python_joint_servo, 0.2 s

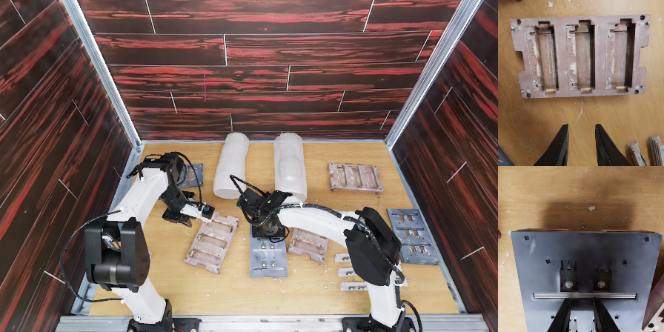R joints 53 115 89 -57 8 51, 268 2 61, 17 0 -98, 1 -100 0, 20. L joints -3 97 80 -76 14 106, 287 247 126, -9 -24 -97, -95 32 1, 23. Camera -111 57 890, 63 0 -78, 0 -100 -1
right.servo_j([0.916, 2.011, 1.554, -0.992, 0.134, 0.891])
right.gripper.move(0.020)
left.servo_j([-0.054, 1.700, 1.391, -1.328, 0.249, 1.847])
left.gripper.move(0.023)

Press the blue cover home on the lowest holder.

right.servo_j([0.912, 2.034, 1.625, -1.069, 0.119, 0.906])
left.gripper.move(0.022)
